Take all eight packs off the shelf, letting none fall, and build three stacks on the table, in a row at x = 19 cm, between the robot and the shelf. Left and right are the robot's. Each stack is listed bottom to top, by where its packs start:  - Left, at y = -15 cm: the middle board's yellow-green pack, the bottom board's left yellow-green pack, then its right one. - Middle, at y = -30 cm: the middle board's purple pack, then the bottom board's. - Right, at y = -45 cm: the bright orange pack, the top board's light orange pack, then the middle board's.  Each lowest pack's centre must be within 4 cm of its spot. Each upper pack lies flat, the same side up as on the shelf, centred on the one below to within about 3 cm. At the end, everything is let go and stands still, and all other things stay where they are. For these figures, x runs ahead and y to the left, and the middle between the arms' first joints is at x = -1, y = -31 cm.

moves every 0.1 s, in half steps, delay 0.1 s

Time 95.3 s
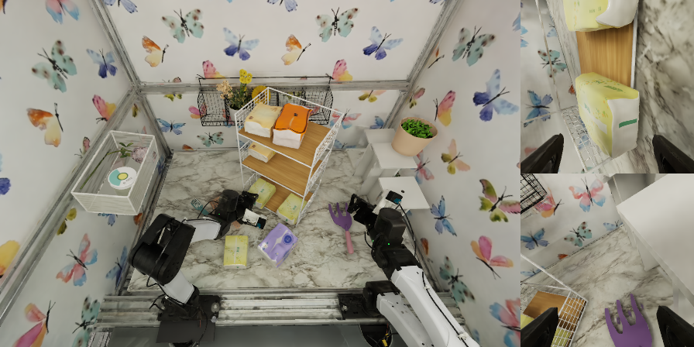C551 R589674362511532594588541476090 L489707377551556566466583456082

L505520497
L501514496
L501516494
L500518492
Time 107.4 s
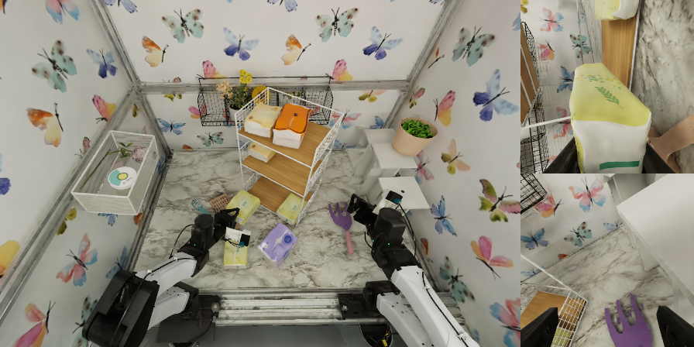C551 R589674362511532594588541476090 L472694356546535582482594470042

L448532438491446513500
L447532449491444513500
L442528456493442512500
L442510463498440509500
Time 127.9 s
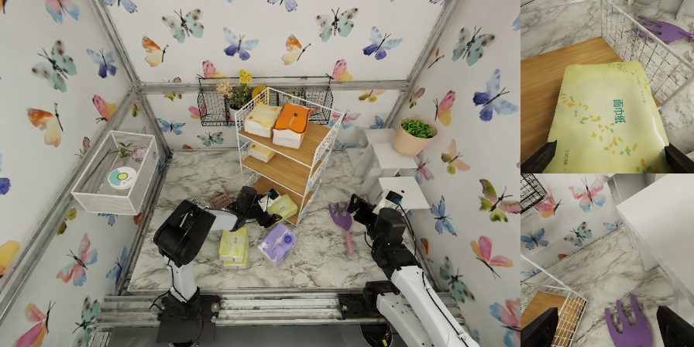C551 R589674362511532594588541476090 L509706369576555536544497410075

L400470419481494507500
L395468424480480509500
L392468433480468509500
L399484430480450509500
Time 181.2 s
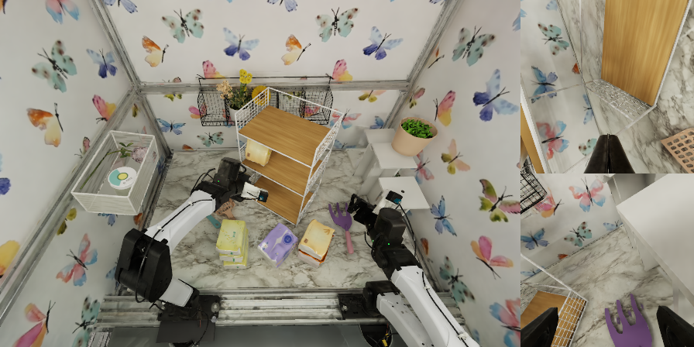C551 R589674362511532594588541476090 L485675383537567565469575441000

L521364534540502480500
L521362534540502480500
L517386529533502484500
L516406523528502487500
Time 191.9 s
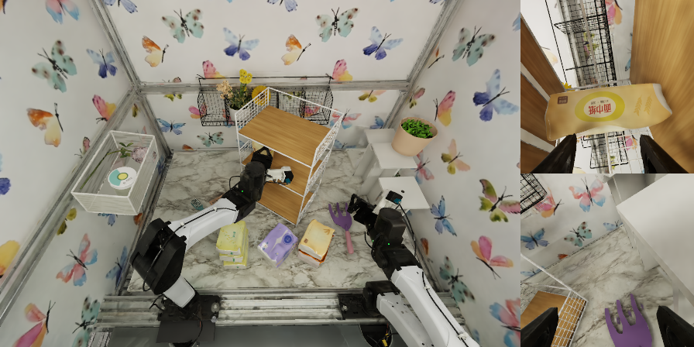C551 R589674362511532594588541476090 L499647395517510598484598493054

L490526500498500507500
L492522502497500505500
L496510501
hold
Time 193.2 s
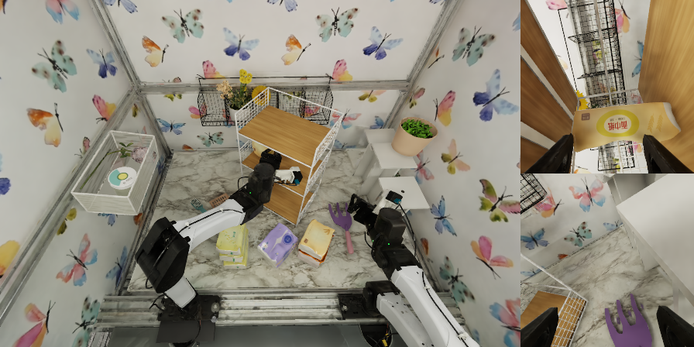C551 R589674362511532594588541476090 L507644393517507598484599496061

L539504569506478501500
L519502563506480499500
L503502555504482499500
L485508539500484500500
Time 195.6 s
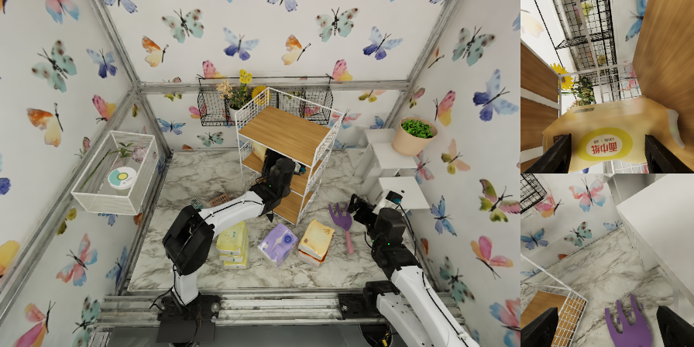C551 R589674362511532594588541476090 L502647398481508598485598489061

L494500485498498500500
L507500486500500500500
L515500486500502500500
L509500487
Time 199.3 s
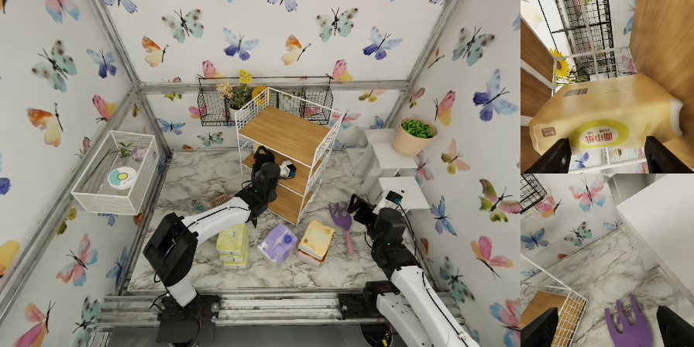C551 R589674362511532594588541476090 L494648395487509599486598489061

L487496507502518501500
L489496505502520501500
L491496504502520501500
L493496504502520500500
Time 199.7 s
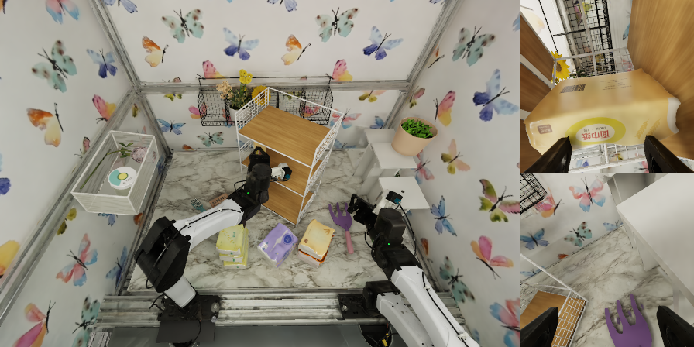C551 R589674362511532594588541476090 L492648394494509599485598490061

L495492503504520499500
L494492501504522499500
L496492501504522499500
L498490500504520499500
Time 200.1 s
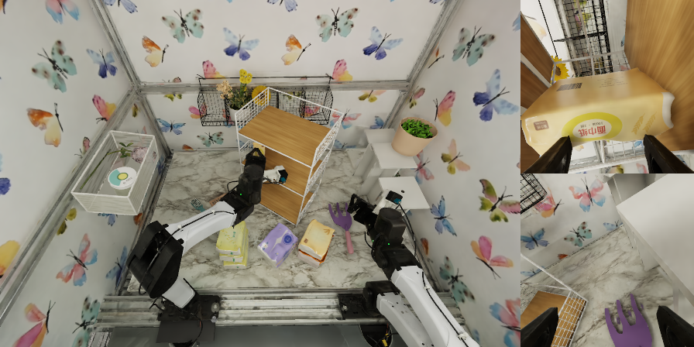C551 R589674362511532594588541476090 L490649394502511599484598490061

L500488500504520499500
L511490495504518501500
L520490491504516501500
L525492484504514501500
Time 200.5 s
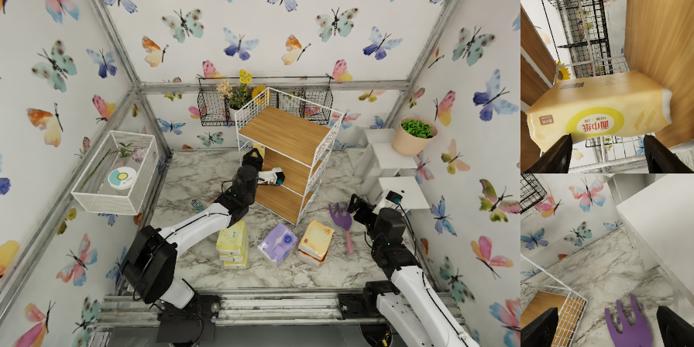C551 R589674362511532594588541476090 L490648393509511599484598491061

L525494477504512501500
L524492472504510501500
L523488468506508499500
L514488480506506499500
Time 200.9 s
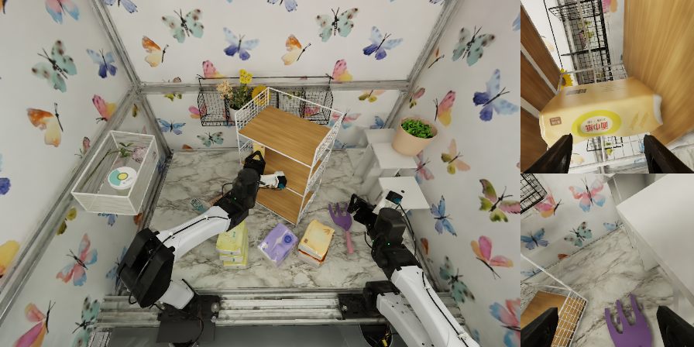C551 R589674362511532594588541476090 L493648388514511598484598492061

L506492492
L500492502
L500492502
L500492502
L500492502
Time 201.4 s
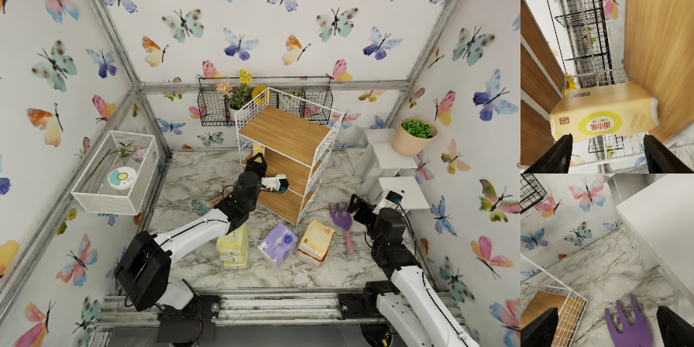C551 R589674362511532594588541476090 L494648387515510598484598492061

L500492502
L500494502
hold
hold
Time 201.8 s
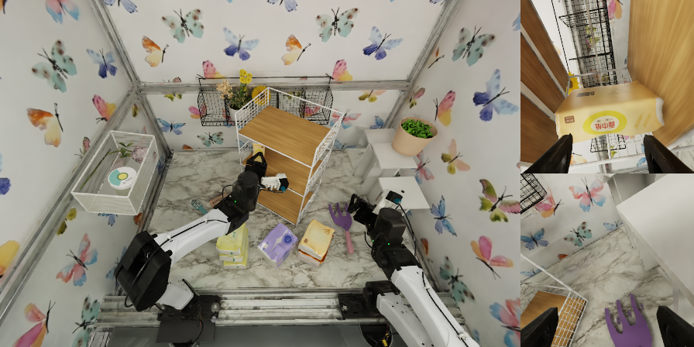C551 R589674362511532594588541476090 L494647387515508599485599494061

hold
L500504502
L500504502
L500504502
L500504500
L500504500
L500504500
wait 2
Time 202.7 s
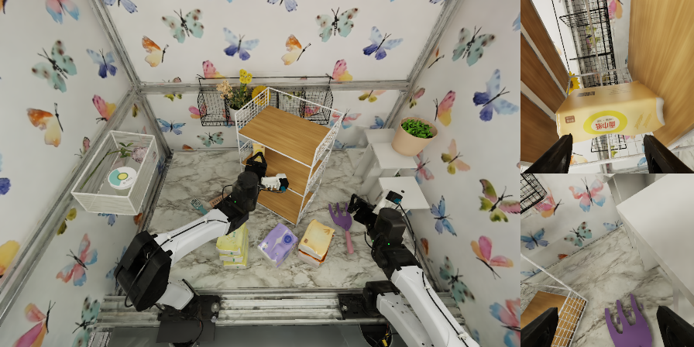C551 R589674362511532594588541476090 L494647387515508599484599494061

hold
L500488500503498479500
L498474499508498457500
L495474497509496424500
L490478494509496401500
L488482493509498385505
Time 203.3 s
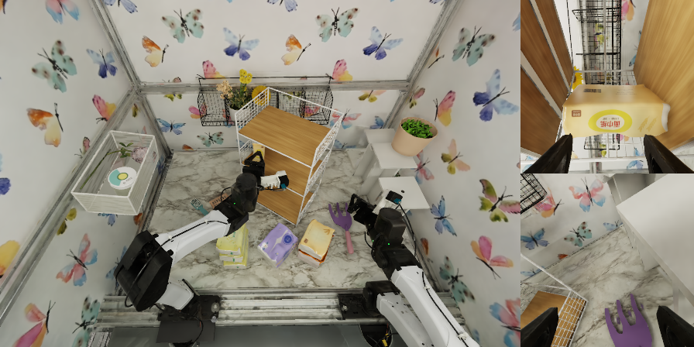C551 R589674362511532594588541476090 L494645387516502599510599497061

L486484491509500374505
L488486493510504370505
L490488492510508368500
L496490499512512370500
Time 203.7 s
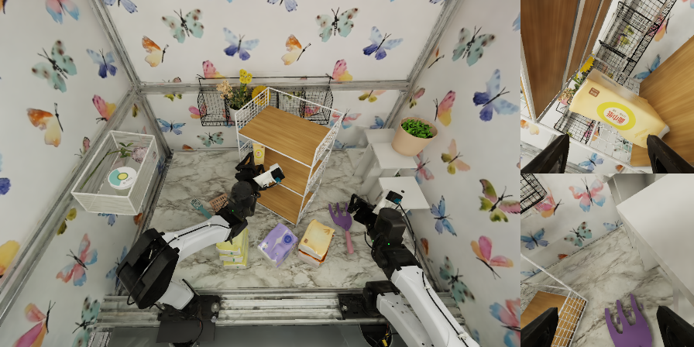C551 R589674362511532594588541476090 L492645385514491599556583500067

L499490502512516372500
L500492510513518375500
L498492511514520379500
L502490518513520398506
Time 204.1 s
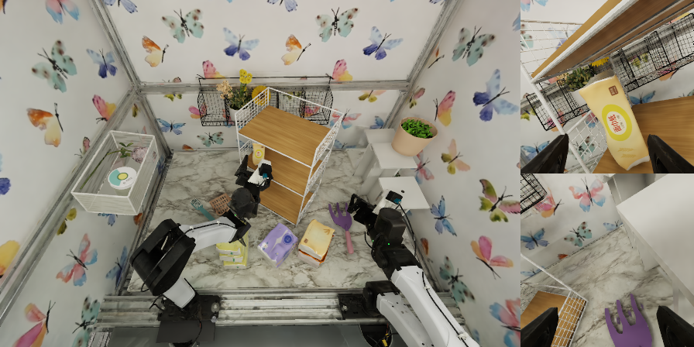C551 R589674362511532594588541476090 L493645387512479597593538497068

L504488526511520417506
L510488541505514452500
L515488554499508478500
L513488561498504492500
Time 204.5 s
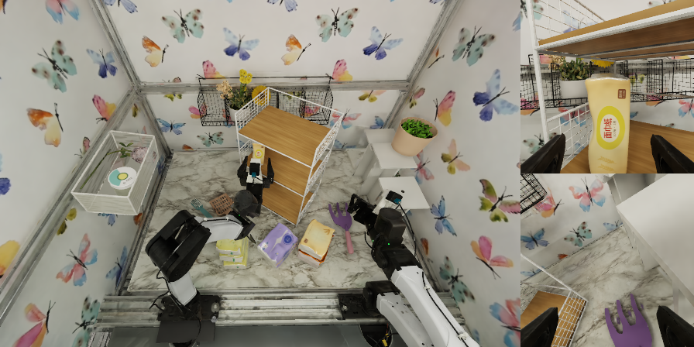C551 R589674362511532594588541476090 L494645390510472595600503491074

L515496562
L515512554493502504500
L513520546489500507500
L510520533491502506494
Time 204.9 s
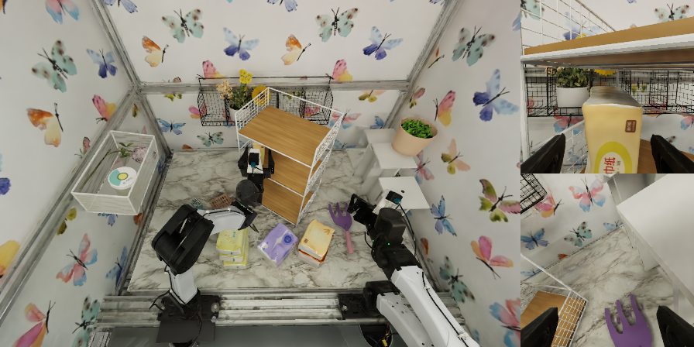C551 R589674362511532594588541476090 L495642398509471595600499491074

L508518523493502506494
L507516519493502504488
L508514517493500504488
L508514517495500503488
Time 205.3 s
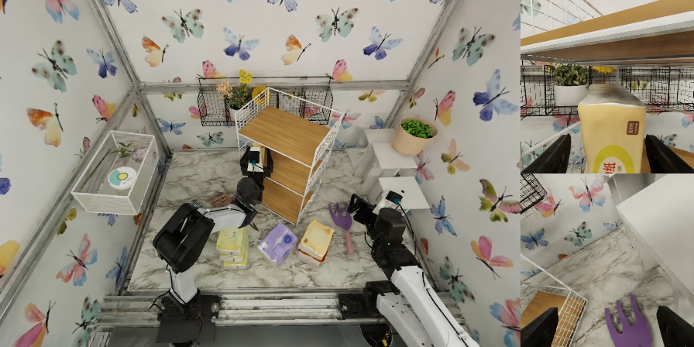C551 R589674362511532594588541476090 L495643399509472596600500490058

L508512515495500503488
L505510511497500503488
L502508508497500503488
L501504506499500502488
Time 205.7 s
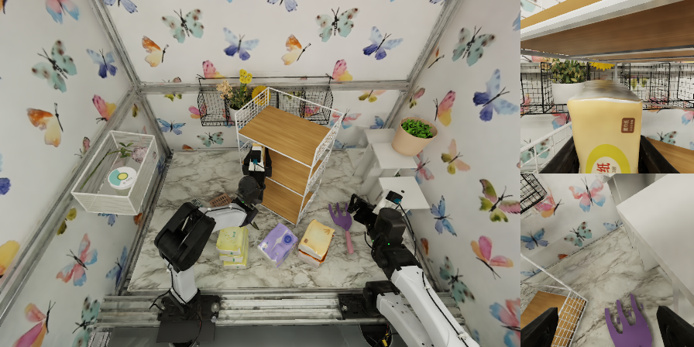C551 R589674362511532594588541476090 L496644400510473596600501490042

L501504504498500500488
L500504502498500500488
L500504500498500500488
L500504500498500500494
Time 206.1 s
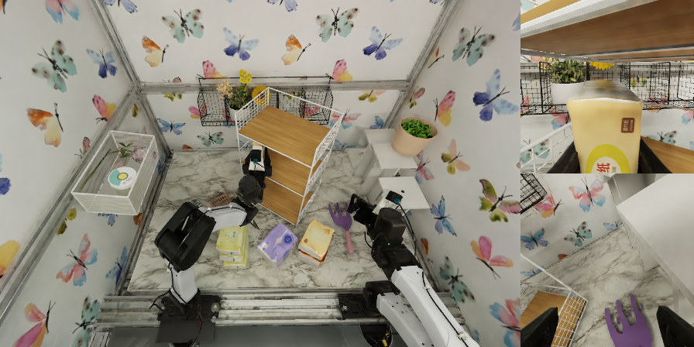C551 R589674362511532594588541476090 L496644401510474596599501490037

L500504500500500500494
L500504500500500500494
L500502500500500500504
L500498492
L500494482500498500500
L502488473
L502484467
L501484469
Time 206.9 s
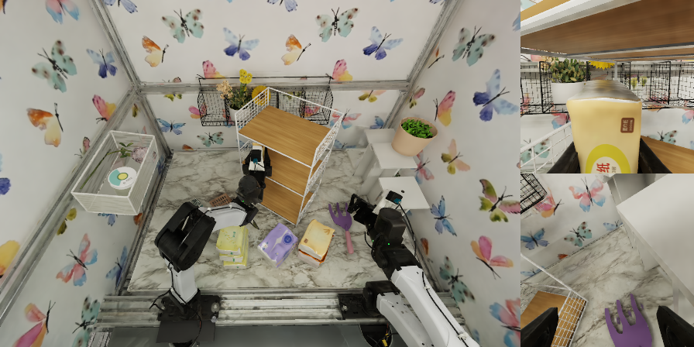C551 R589674362511532594588541476090 L496644400510474596600501490037

L500486473
L499488478
L497488480
L497488480
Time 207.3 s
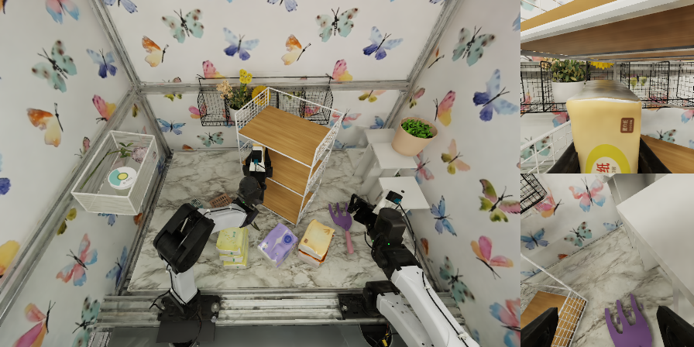C551 R589674362511532594588541476090 L496644399509475596600501491037

L497486480
L498488482
L498488490
L497490495
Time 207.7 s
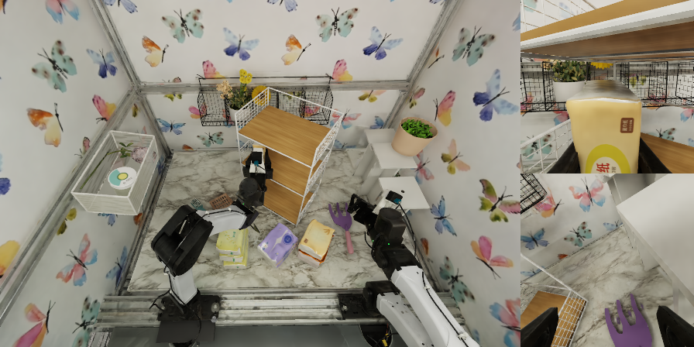C551 R589674362511532594588541476090 L496644397509475596600501491037

L496490499
L498490499
L498490499
L498492499
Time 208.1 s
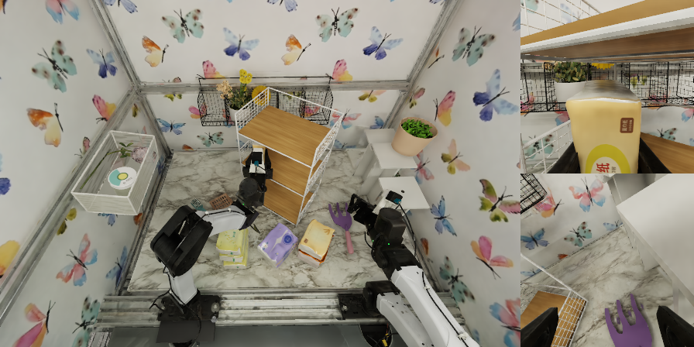C551 R589674362511532594588541476090 L496643397508475596600502492037

L498494499
L500496500
hold
hold
L502494491502506500500
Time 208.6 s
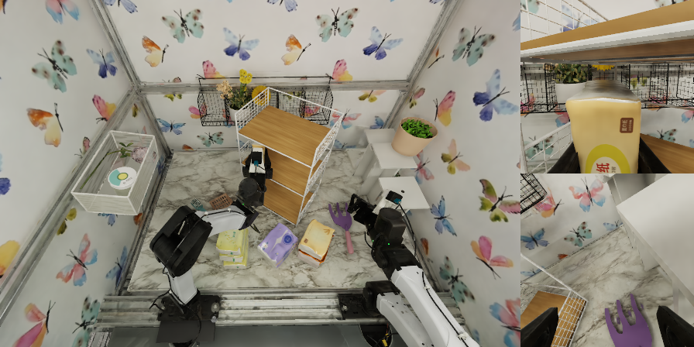C551 R589674362511532594588541476090 L496643397508475596600501492037

L506490480500512500500
L499492451496520501500
L495494427492526500500
L493512409485528516500
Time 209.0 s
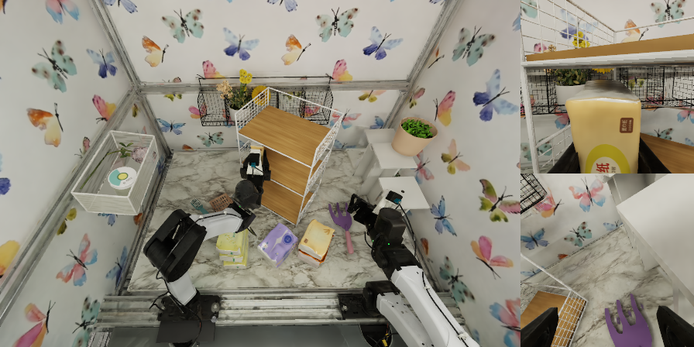C551 R589674362511532594588541476090 L493640390513475596599502487037

L498528404481528531500
L502548405477528559500
L507562408474528582500
L507560410480528595500
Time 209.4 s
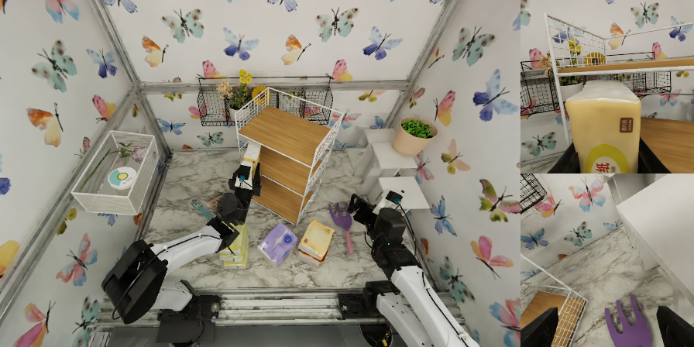C551 R589674362511532594588541476090 L489639373528483594595517475037

L507558410485528600500
L526554418495522598500
L545550423502518594500
L586558436510516586500
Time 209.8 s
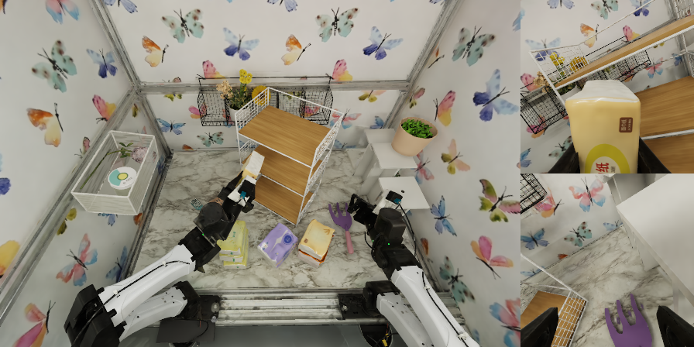C551 R589674362511532594588541476090 L489638359542493591581549466037

L607552448516512576500
L620552453521512571500
L625552454525512568500
L622542452528514565500
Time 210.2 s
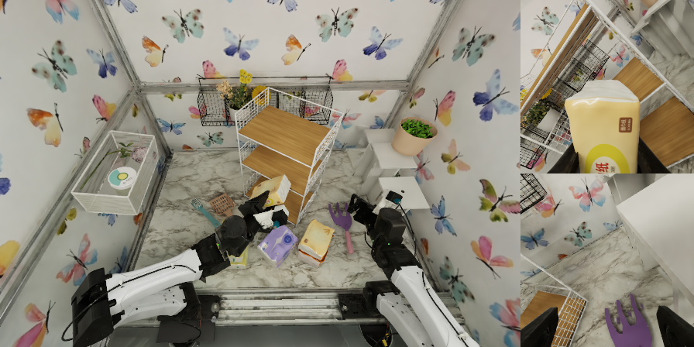C551 R589674362511532594588541476090 L511651345556510582544581461037

L624536452531516560500
L626534451534518558500
L628536449534522556500
L618550453531522550500
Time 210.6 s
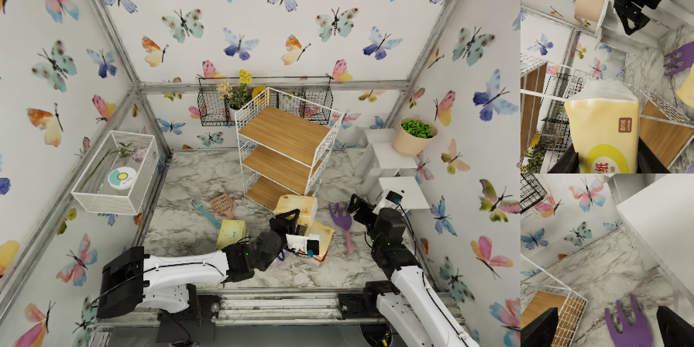C551 R589674362511532594588541476090 L532661335563519575508595470037

L607558458527520545500
L585560476522514530500
L569556490516510515500
L547556507509504504500
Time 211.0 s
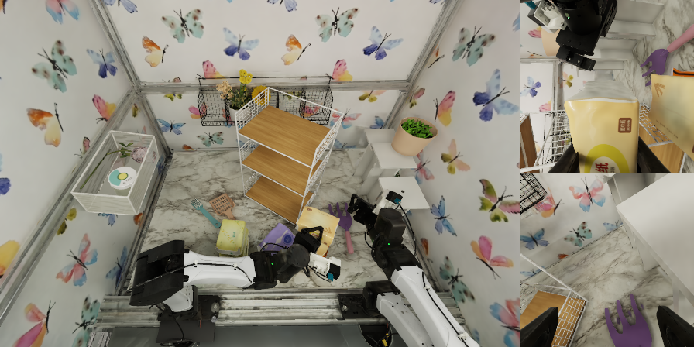C551 R589674362511532594588541476090 L545672329567525570485597479037

L538556513506500499500
L526556514502500500500
L517558512499498502500
L510542508
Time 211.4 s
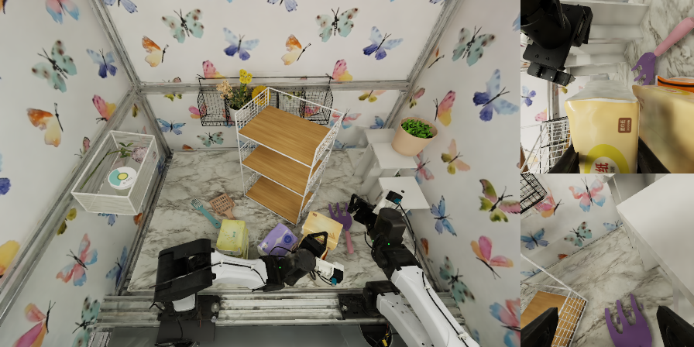C551 R589674362511532594588541476090 L549681330567526570481597482037

L504528509
L502520508
L502518508
L502522508
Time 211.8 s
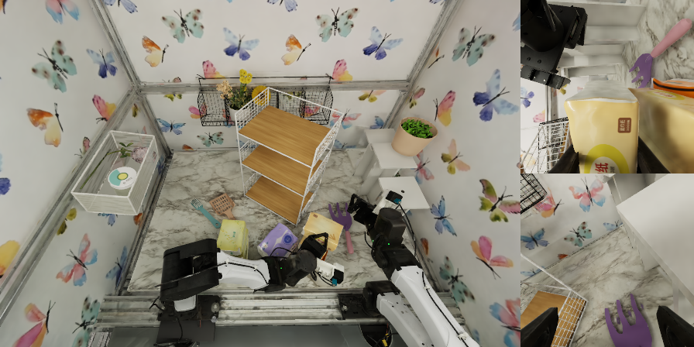C551 R589674362511532594588541476090 L550683330567525570482597483036

L502522508
L499520506
L499512504
L500504502
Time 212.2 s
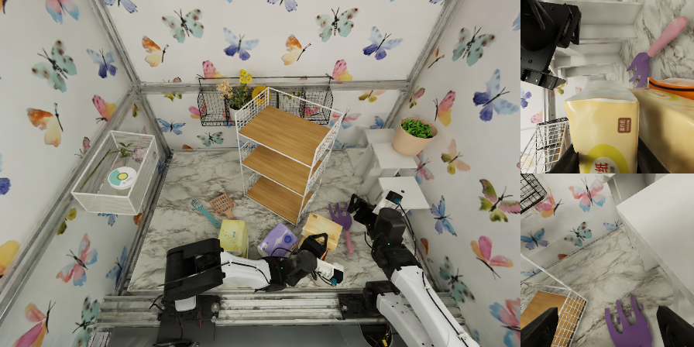C551 R589674362511532594588541476090 L550685330566527570480596482036

hold
hold
hold
hold
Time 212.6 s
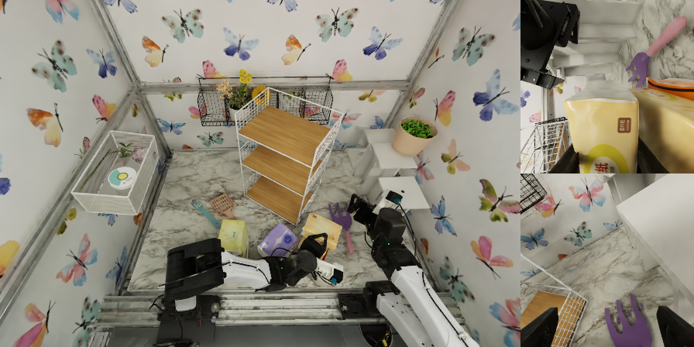C551 R589674362511532594588541476090 L550686331566527570481596481036

hold
L500512500494500508508
L500524498487500513500
L493522496477500524516
L490514494473500531516
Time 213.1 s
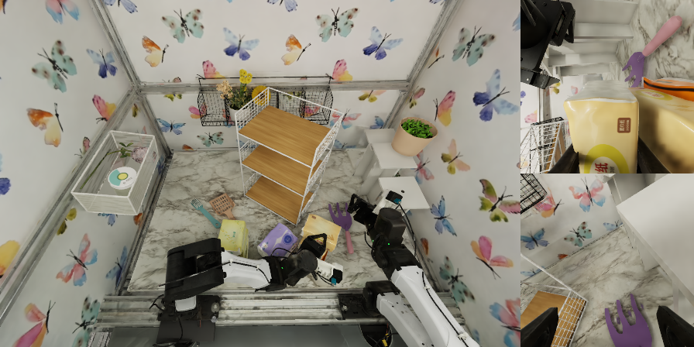C551 R589674362511532594588541476090 L550687331565531570478595477043

L483506490468500537525
L476490487468500537516
L472484484466500537518
L467488483464500537510
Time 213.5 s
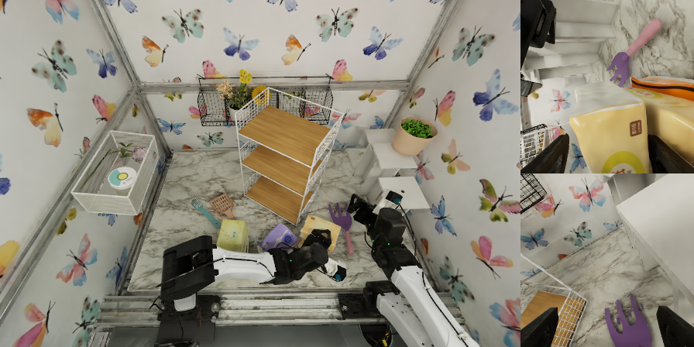C551 R589674362511532594588541476090 L551686330559550564466587464072

L453492468474498531509
L441492450483498525500
L433486444492500518500
L435474444499500513500
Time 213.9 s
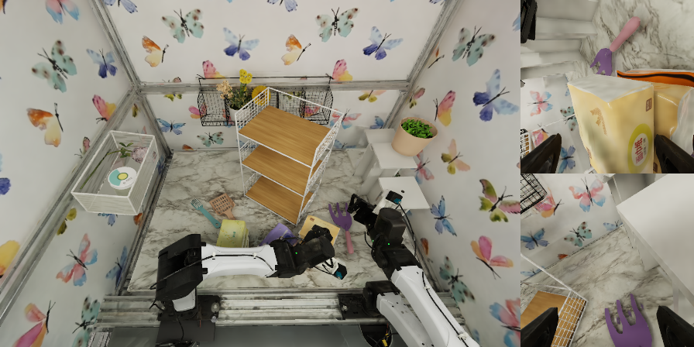C551 R589674362511532594588541476090 L546685327552562558458579455081

L449436459506502509494
L463400476509502504494
L463382499509504502489
L457370510508506498492
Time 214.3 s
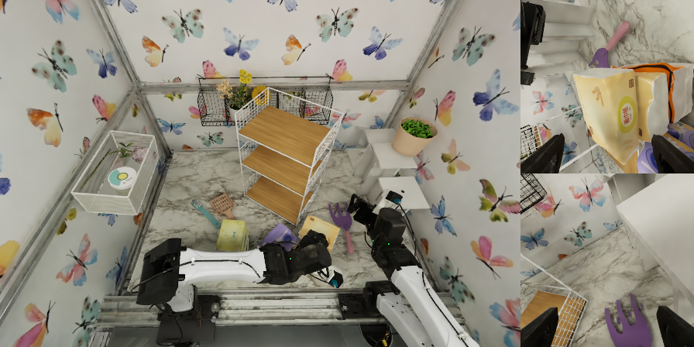C551 R589674362511532594588541476090 L542677322553562558457579456074

L418406528505506503500
L387446542502506510500
L364464559500504510505
L358472561500506510505
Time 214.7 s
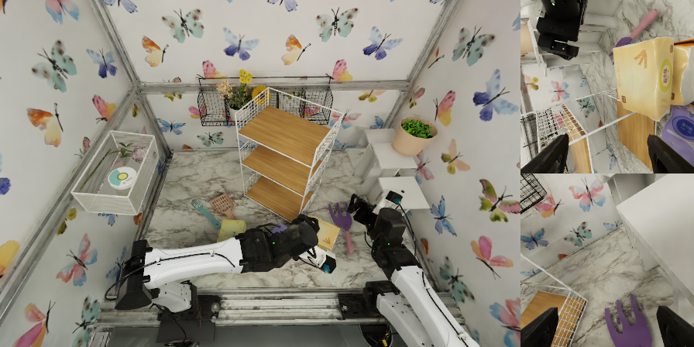C551 R589674362511532594588541476090 L528660331555557561462582457069

L375474555500506508505
L394474546500506508500
L426486526500506508500
L447496513498506509500
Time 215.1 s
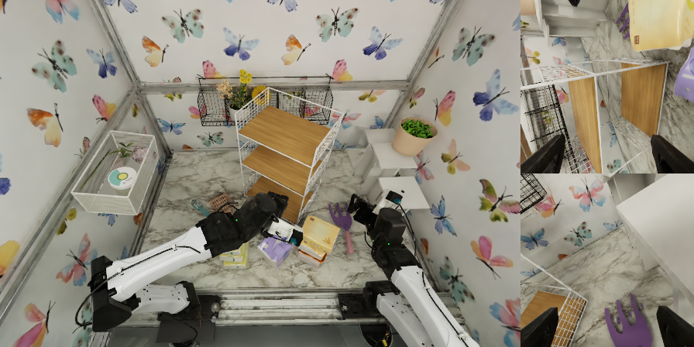C551 R589674362511532594588541476090 L510654344552556565465583456074

L470502495498508507500
L483504488498508507500
L488502484499508506500
L490504484499506506500
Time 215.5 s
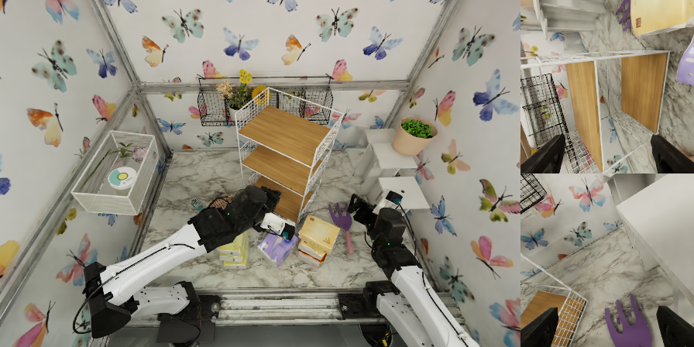C551 R589674362511532594588541476090 L508653345552557564464582456074

L488502484499506504500
L488502484499504504500
L490502486
L494504491
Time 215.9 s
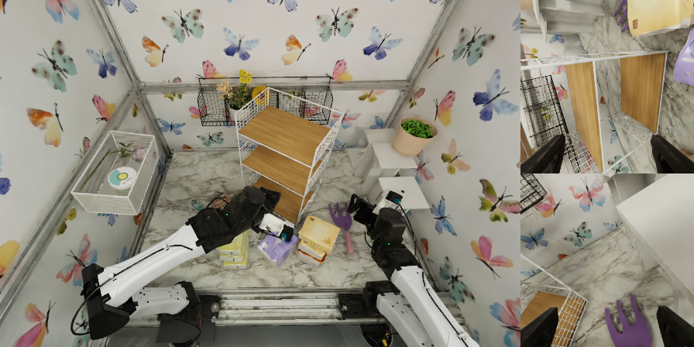C551 R589674362511532594588541476090 L507653344553557563463582457074

L499506494
L500506498
hold
hold
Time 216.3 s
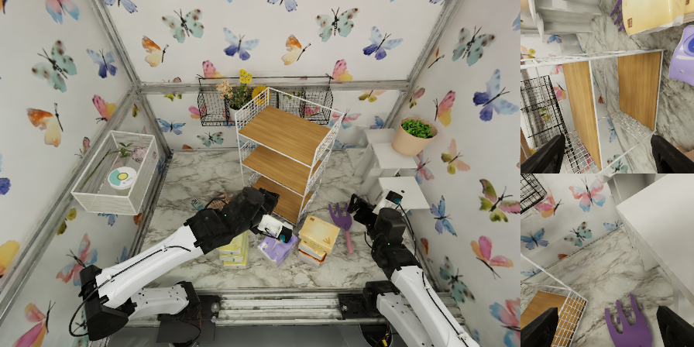C551 R589674362511532594588541476090 L506654343552558563462581456074

hold
hold
hold
hold
